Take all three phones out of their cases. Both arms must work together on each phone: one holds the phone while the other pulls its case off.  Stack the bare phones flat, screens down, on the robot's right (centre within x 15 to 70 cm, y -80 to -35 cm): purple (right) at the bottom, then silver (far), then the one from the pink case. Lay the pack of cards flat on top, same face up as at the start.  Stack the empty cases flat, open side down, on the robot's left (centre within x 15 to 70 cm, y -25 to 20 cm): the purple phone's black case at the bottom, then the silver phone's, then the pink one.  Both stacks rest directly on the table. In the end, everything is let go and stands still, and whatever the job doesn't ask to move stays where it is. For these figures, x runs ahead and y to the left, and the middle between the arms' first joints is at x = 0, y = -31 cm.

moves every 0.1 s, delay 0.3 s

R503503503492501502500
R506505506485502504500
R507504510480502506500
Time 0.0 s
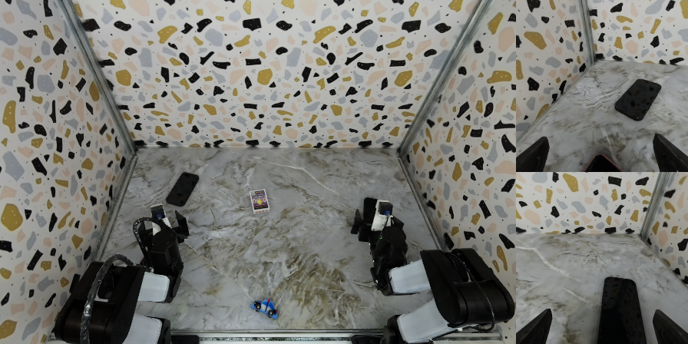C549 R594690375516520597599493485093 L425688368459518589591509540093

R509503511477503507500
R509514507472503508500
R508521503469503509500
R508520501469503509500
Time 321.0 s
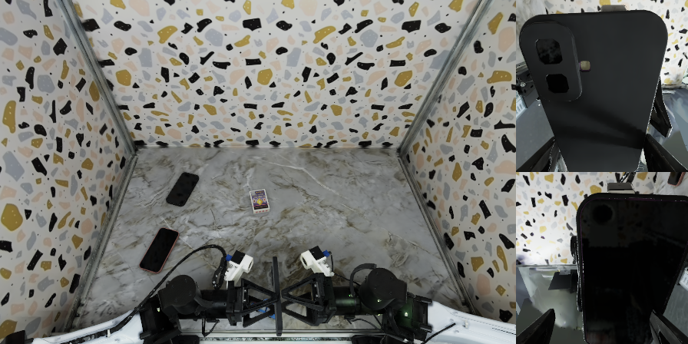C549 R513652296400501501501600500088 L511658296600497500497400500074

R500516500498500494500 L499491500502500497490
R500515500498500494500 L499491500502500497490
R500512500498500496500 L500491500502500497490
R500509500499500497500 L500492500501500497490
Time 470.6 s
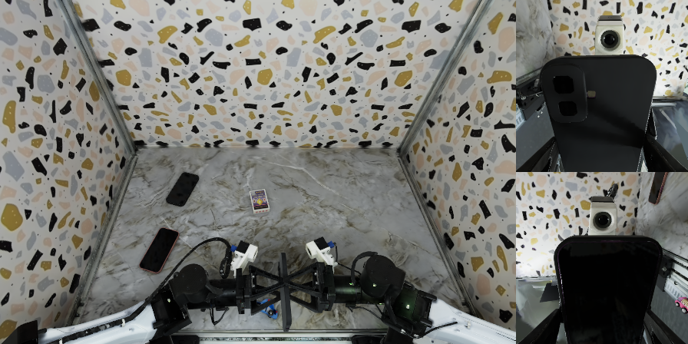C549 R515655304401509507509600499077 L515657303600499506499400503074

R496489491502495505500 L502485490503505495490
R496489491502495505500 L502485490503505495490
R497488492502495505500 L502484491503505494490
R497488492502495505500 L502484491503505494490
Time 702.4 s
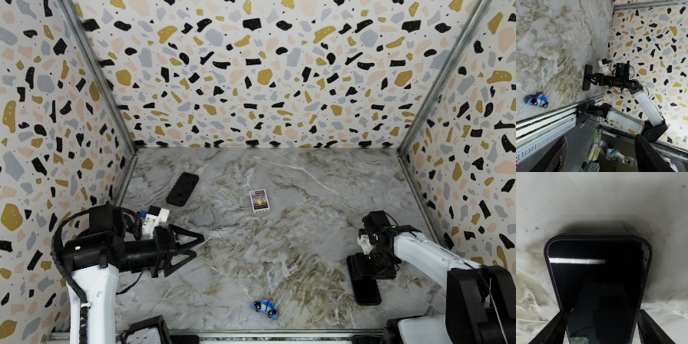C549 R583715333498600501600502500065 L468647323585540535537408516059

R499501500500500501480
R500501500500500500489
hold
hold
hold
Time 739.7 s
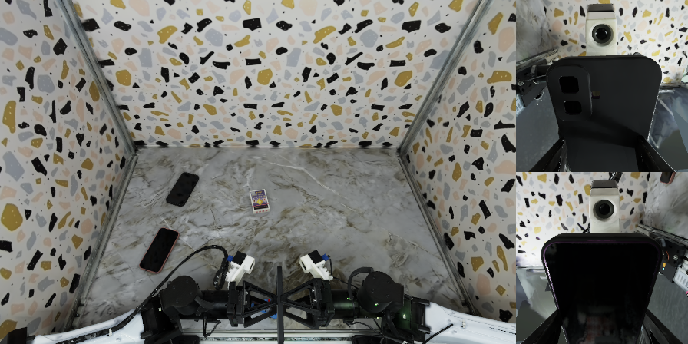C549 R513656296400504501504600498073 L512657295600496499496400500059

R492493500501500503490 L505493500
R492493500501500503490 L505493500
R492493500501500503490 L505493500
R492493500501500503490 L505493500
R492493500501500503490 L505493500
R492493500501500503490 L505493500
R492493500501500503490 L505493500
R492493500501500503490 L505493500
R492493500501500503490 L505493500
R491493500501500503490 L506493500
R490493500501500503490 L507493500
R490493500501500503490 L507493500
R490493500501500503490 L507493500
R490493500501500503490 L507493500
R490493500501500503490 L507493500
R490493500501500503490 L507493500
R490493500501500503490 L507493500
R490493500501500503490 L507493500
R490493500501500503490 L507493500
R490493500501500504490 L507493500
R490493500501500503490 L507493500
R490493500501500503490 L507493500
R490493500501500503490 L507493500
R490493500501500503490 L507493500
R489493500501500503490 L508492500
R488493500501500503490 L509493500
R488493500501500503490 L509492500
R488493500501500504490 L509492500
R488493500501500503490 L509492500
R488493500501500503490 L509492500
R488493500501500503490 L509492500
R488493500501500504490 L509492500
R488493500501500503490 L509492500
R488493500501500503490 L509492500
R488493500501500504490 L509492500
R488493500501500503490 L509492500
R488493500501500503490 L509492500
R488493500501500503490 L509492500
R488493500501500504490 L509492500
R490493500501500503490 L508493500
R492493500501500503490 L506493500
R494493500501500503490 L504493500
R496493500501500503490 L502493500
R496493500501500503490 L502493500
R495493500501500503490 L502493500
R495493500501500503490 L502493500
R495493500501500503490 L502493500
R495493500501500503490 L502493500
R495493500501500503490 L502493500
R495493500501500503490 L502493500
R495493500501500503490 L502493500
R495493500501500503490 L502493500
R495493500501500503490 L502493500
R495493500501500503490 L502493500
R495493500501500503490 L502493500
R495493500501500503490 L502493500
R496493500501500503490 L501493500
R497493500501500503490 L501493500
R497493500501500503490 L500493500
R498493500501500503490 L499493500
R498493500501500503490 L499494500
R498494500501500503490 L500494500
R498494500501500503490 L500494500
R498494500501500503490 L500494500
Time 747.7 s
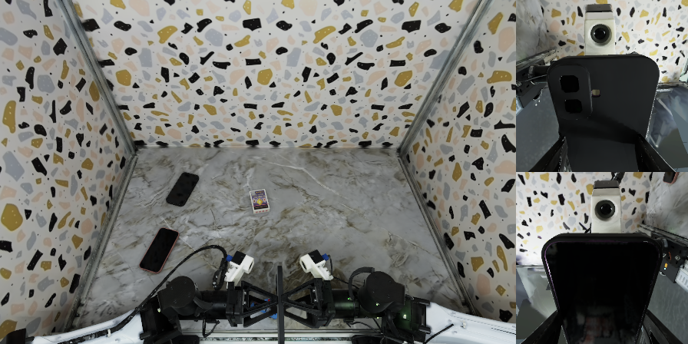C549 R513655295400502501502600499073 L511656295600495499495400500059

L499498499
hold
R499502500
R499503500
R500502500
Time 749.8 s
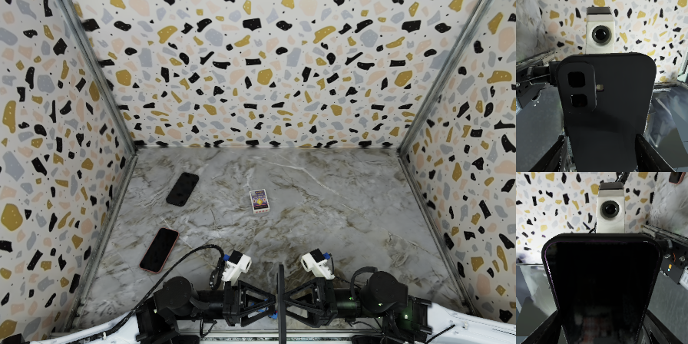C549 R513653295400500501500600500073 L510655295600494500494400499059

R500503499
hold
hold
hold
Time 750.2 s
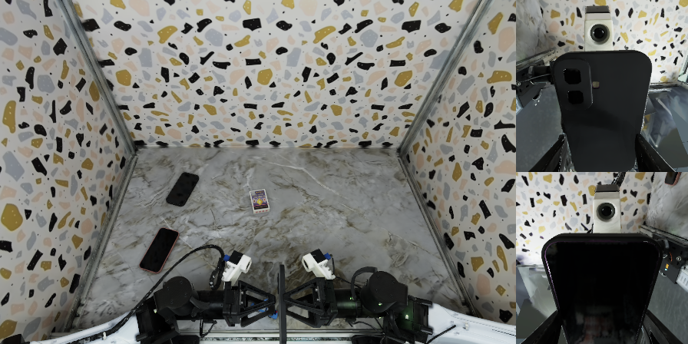C549 R514654296400501501501600499073 L510656295600494500494400499059

hold
L500500500500499500526
L500500500500499500526
L500500500500499500513
hold
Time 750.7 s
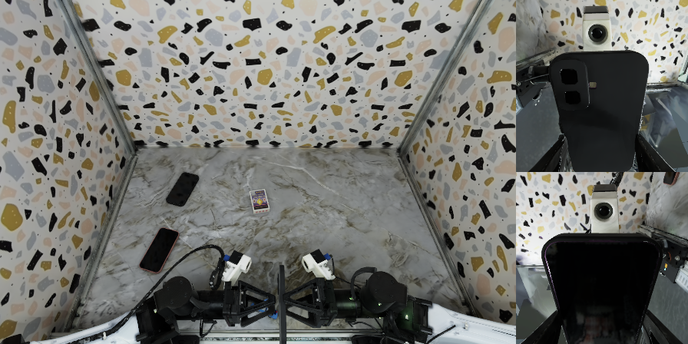C549 R514655296400502501502600499073 L510656295600494500494400499065

hold
hold
hold
hold
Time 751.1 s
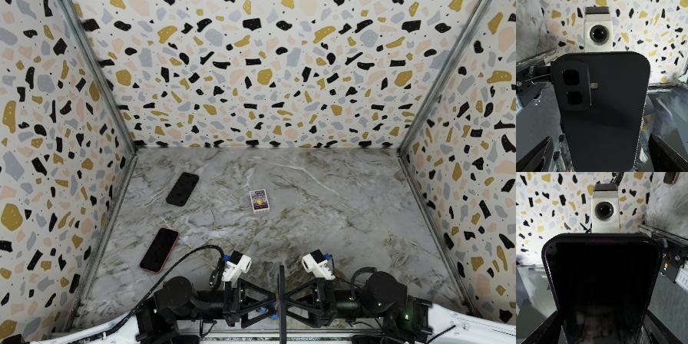C549 R514655296400502501502600499073 L510656295600495500495400500084

hold
hold
L502499500500501501500
L505499500
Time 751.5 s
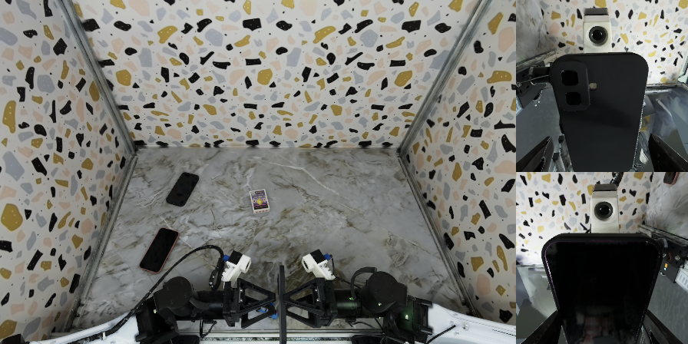C549 R514655296400502501502600499073 L510656295600494501494400499084

L507499500500501502500
L508500500501502503500
L508498500501501503500
L508498500502501503500
L506501499
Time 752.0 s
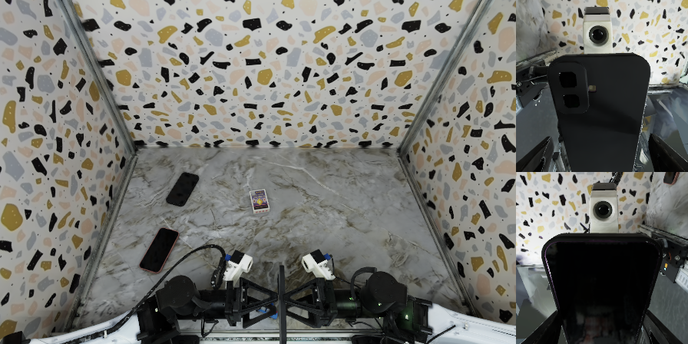C549 R514655296400502501502600499073 L511656295600496500496400500084

L503503500
L501503501
L501502501
hold
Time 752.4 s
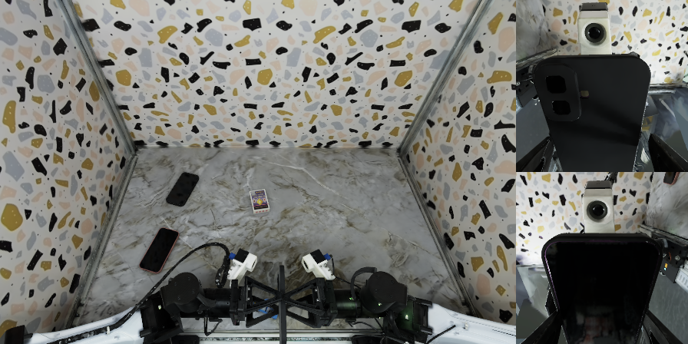C549 R514655296400502501502600499073 L513654295600498499498400500084

hold
hold
L501501500
hold
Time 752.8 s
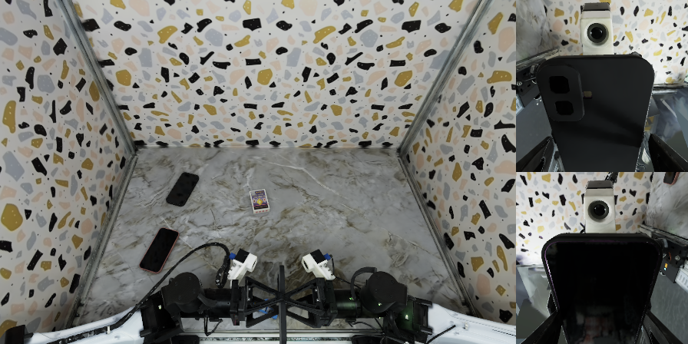C549 R514655296400502501502600499073 L513655295600498499498400500084

hold
hold
hold
L500499500
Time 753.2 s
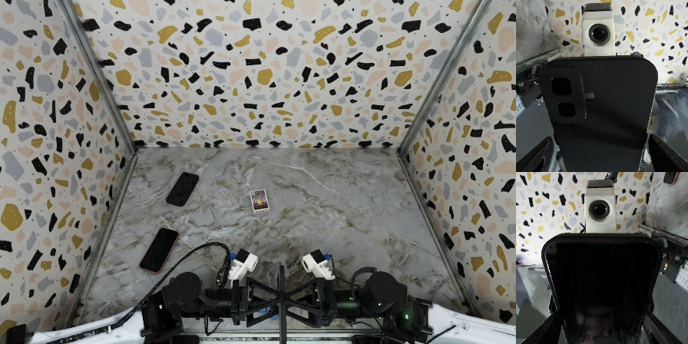C549 R514655296400502501502600499074 L513655295600499499499400499084

L500498500
L500498500
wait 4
L500499500500500499475
L500500500500500499475
L500499500500500499486
L500499500500500499486
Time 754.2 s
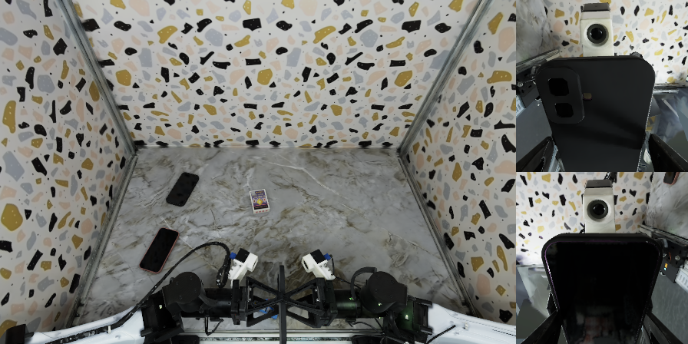C549 R514655296400502501502600499074 L513655295600499499499400499079

L500499500500500499486
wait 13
R499500500 L501499500
R497500500 L502499500
R497500500 L502499500
R498500501
R498498501
R498498501
R498498501
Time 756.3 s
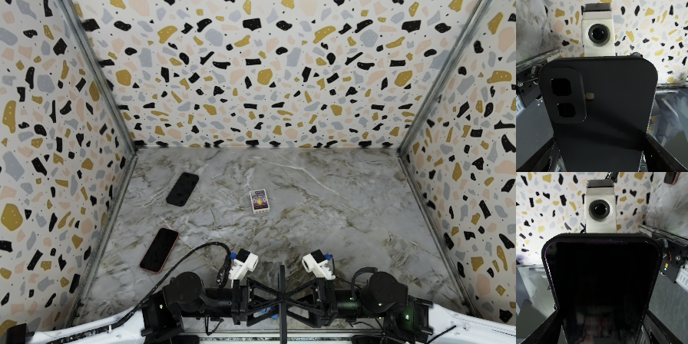C549 R514655296400502501502600499074 L514655295600499499499400499074

R498498501
R498498501
R498498501
R498498501
R498498501
R498498501
R498498501
R498498501
R497498501 L502499500
R496498501 L503499500
R496498501 L503499500
R496498501 L503499500
R496498500 L503499500
R496498500 L503499500
R496498500 L503499500
R496498500 L503499500
R496498500 L503499500
R496498500 L503499500
R496498500 L503499500
R496498500 L503499500
R496498500 L503499500
R496498500 L503499500
R496498500 L503499500
R495498500 L504499500
R494498500 L505499500
R494498500 L505499500
R494498500 L505499500
R494498500 L505499500
R494498500 L505499500
R494498500 L505499500
R494498500 L505499500
R494497500 L505499500
R494498500 L505499500
R494497500 L505499500
R494498500 L505499500
R494498500 L505499500
R494498500 L505499500
R494498500 L505499500
R493498500 L506499500
R492498500 L507499500
R492498500 L507499500
R492497500 L507499500
R492498500 L507499500
R492498500 L507499500
R492497500 L507499500
R492498500 L507499500
R492498500 L507499499
R492498500 L507499499
R492498500 L507499500
R492498500 L507499500
R492497500 L507499499
R492498500 L507499499
R492498500 L507499500
R491498500 L508499499
R490498500 L509499499
R490498500 L509499500
R490498500 L509499500
R490498500 L509499499
R490498500 L509499499
R490498500 L509499500
R490498500 L509499500
R490498500 L509499499
R490498500 L509499499
R490498500 L509499499
R490498500 L509499499
R490498500 L509499499
R490498500 L509499500
R490498500 L509499500
R492498500 L508499499
R493498500 L506499499
R495498500 L504499499
R497498500 L502499499
R498498500 L501499499
R500498500 L499500499
R500498500
R500498500
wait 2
R499500501500500500515
R499500501500500500515
R499500500500500500512
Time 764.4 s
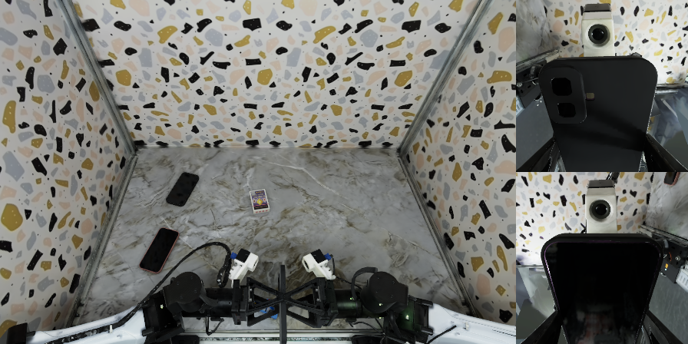C549 R514655296400501501501600499074 L514655295600498499498400499074

R499505500
R500504500
R500504501
R500503500
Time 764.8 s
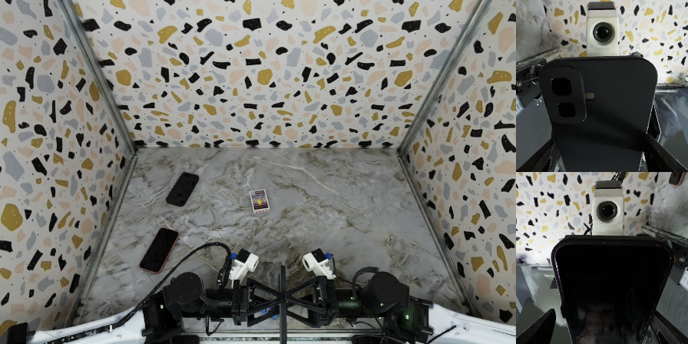C549 R514653296400499501499600500086 L514655295600499499499400499074

R500504500
R500503499
R500503500
R500503500
R500503500
R500503500
R500503500
R500503500
R500503500
R500502501
R500502500
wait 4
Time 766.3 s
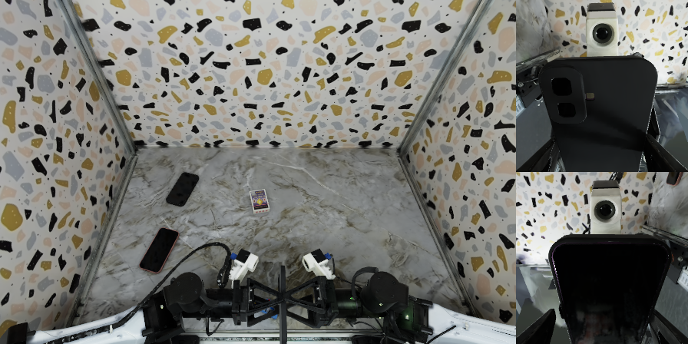C549 R514654296400500501500600500086 L514656295600499499499400499074

R503500501
R506500501
R507501503
R508500505
R505502508
R503503508
R501503507
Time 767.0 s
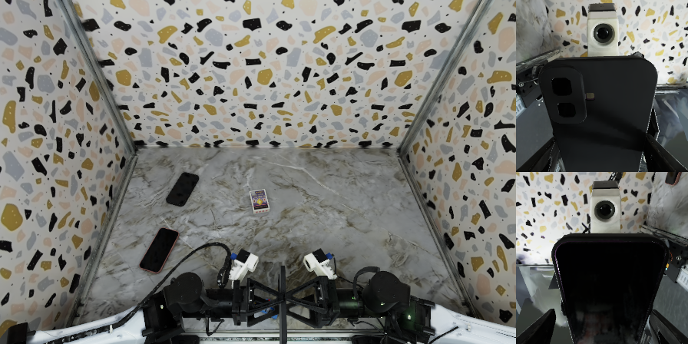C549 R515654296400501501501600499086 L514656295600499499499400499074

R501501506
R500500506
R500497506
R500495504501498503500
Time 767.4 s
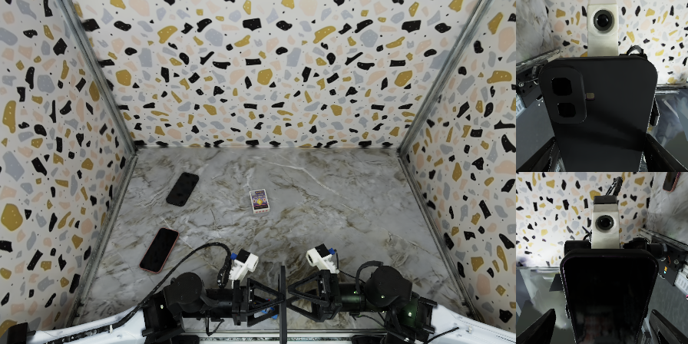C549 R516654299400501503501600499086 L514656295600499499499400499074

R500493501502498503500
R501492499502499504500
R501492499502499503500
R500492500502500503500
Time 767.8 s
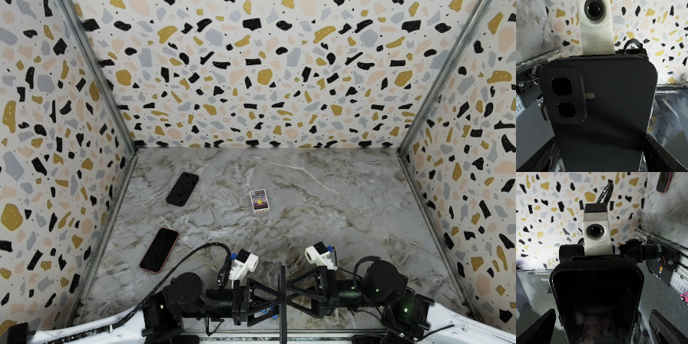C549 R516656301400504502503600497086 L514656295600499499499400499074

R500493500502500503500
R500493501502500503500
R500494501
R501497501
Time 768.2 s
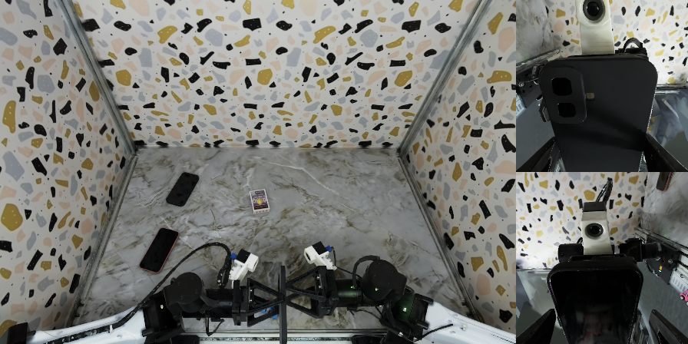C549 R516656301400503501503600497086 L514656295600499499499400499074

R500499500
hold
hold
hold
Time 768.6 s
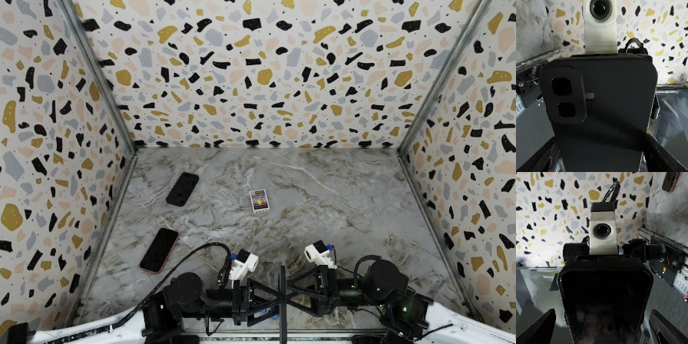C549 R516654301400501501501600499086 L514656295600499499499400499074

R498501500
R495501500
R493501500
R492500500
R492498500
R492496501
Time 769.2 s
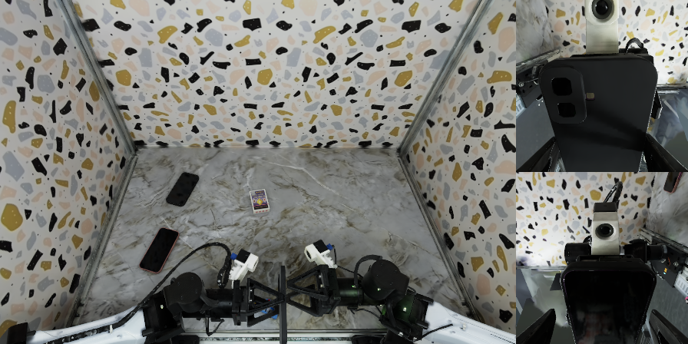C549 R516654301400500501500600499086 L514656295600499499499400499074

R495493502
R496492502
R498491503
R498492502
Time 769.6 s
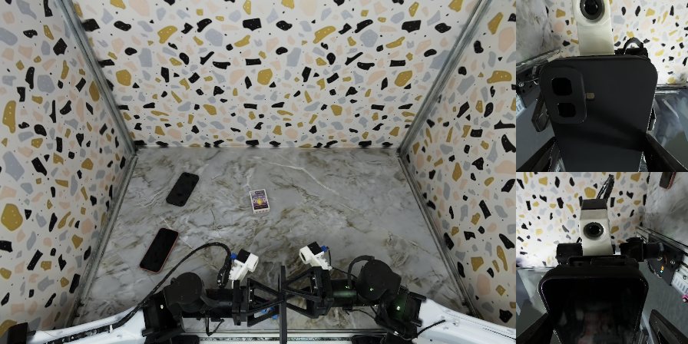C549 R513657301400503499503600498086 L514656295600499499499400499074

R498493502
R498493502
R498493501
R499494501
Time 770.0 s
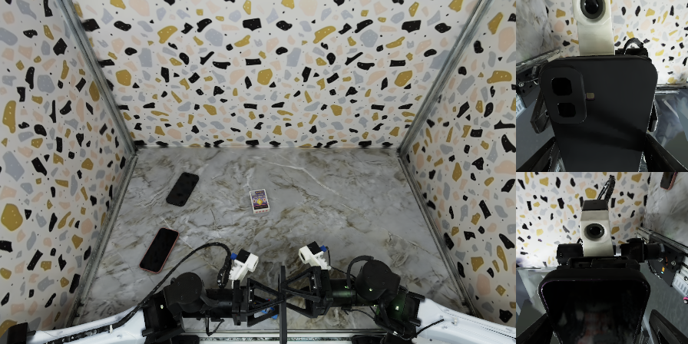C549 R513656301400502500502600498086 L514656295600499499499400499074

R500496500
hold
hold
hold
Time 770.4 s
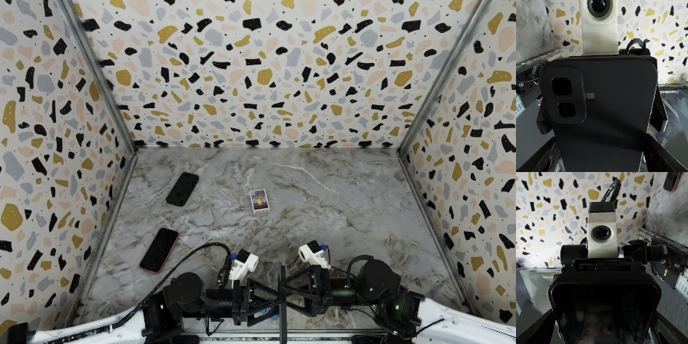C549 R513655302400501501501600499086 L514656295600499499499400499074

hold
R500500499500500500468
R500500499500500500468
R500499500500500500482
R500499500500500500482
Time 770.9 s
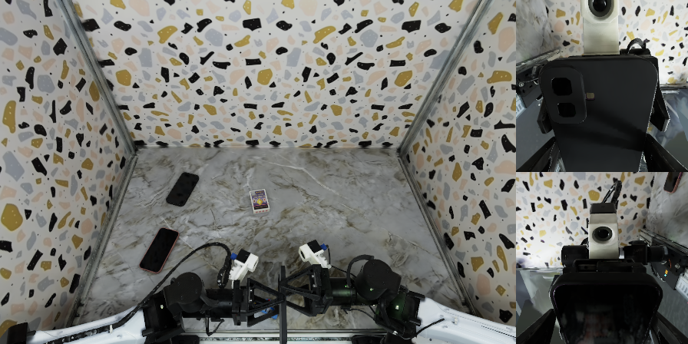C549 R512655302400501501501600499080 L514656295600499499499400499074

R500499500500500500482
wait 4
R500499500500500500514
R500499500500500500514
R500499500500500500512
R500503500
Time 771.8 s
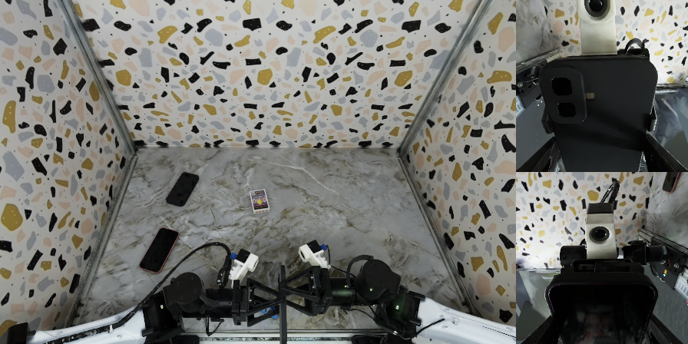C549 R512655302400502501502600499074 L514655295600499499499400499074

R500503500
R500503500
R500503500
R500503500
R500502500
R500503500
R501503500
R501502500
R500503500
R500502500
R500502500
R500502500
R500502500
R500502500
R500502500
R500502502
R500502505
R500502507
R500502508
R500500505
R500498502
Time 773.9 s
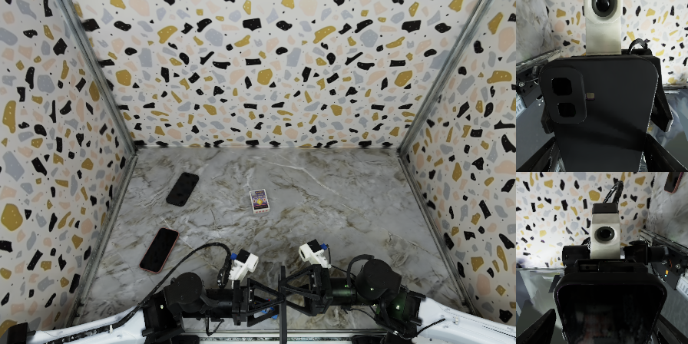C549 R512654302400501502501600499086 L514656295600499499499400499074

R499497500501498502500
R499497500
R499497500
R500497500
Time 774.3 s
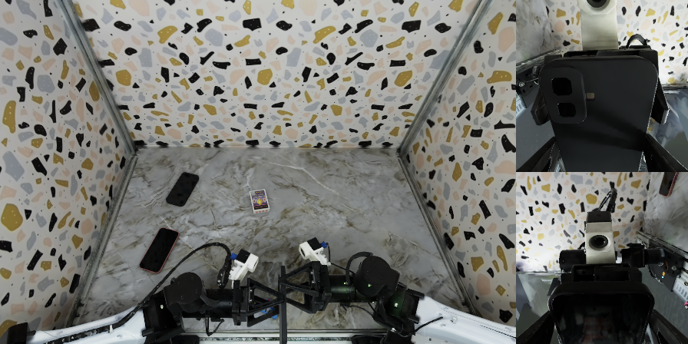C549 R513655304400503503503600498086 L514656295600499499499400499074

R500498500
hold
hold
hold
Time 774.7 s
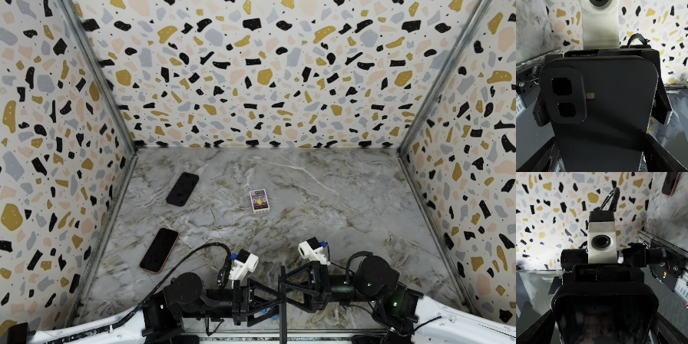C549 R512655304400502502501600499086 L514656295600499499499400499074

hold
hold
R500502501
R500502501499500499469
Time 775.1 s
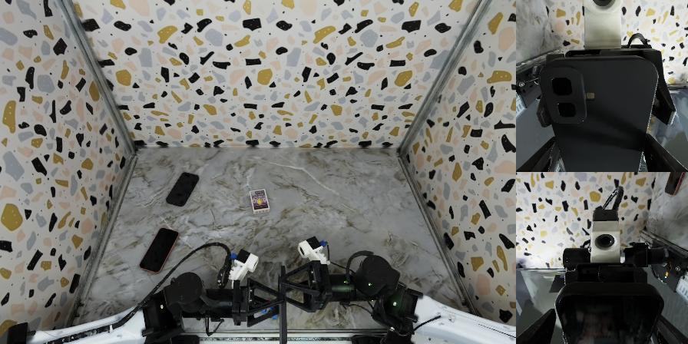C549 R512654304400500501500600499086 L514656295600499499499400499074

R500502501499500499469
R500499500500500500482
R500499500500500500482
R500499500500500500482
hold
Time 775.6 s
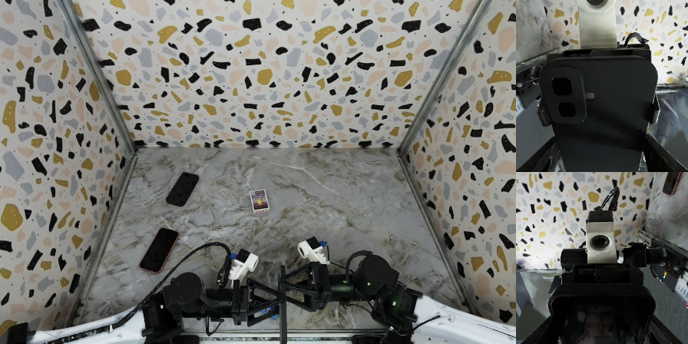C549 R512655304400501501501600499074 L514655295600499499498400499074

hold
hold
hold
R500499500500500500514
R500499500500500500514
R500499500500500500512
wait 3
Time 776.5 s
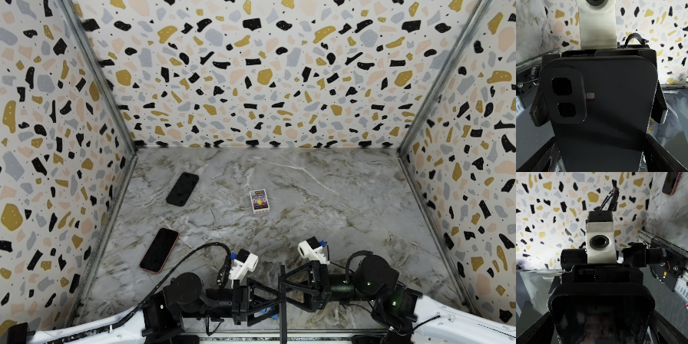C549 R512655304400502501502600498085 L514656295600499500499400499074

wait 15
R500500502
R500500505
R500500508
R500501510
R499501506
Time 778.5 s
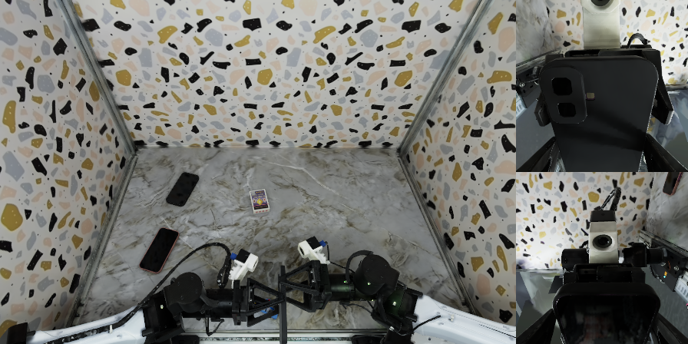C549 R512654304400501501501600499086 L514656295600499500499400499074

R499499503
R499497501
R499497501
R499498502
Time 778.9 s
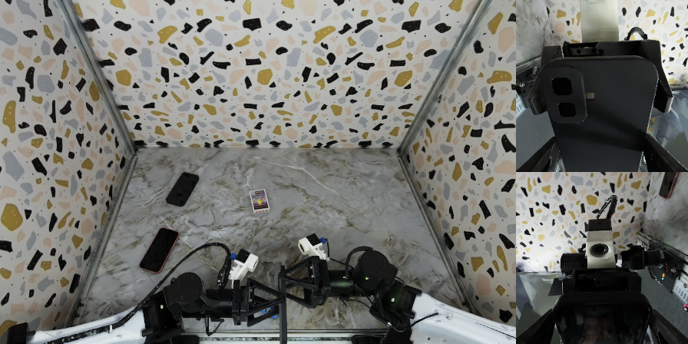C549 R513655306400503502503600498086 L514656295600499500499400499074

R499498502
R499498502
R500498501
hold
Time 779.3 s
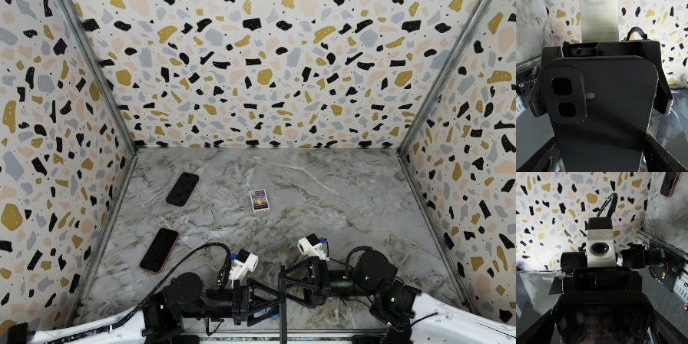C549 R512655306400502501502600498086 L514656295600499500499400499074

hold
hold
hold
hold
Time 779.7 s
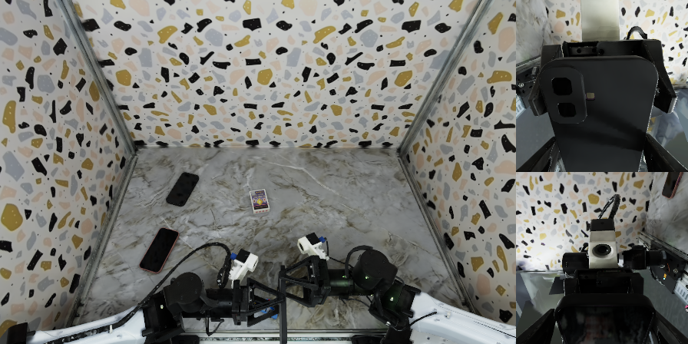C549 R512654307400501501501600498086 L514656295600499500499400499074

hold
R500501500500500500469
R500501500500500500469
R500500500500500500482
R500500500500500500482
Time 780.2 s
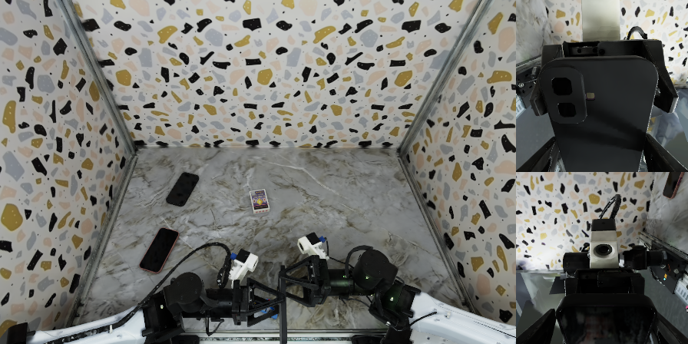C549 R512654307400501501501600498080 L514655295600499500499400499074

R500500500500500500482
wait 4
R500500500500500500514
R500500500500500500514
R500500500500500500512
hold
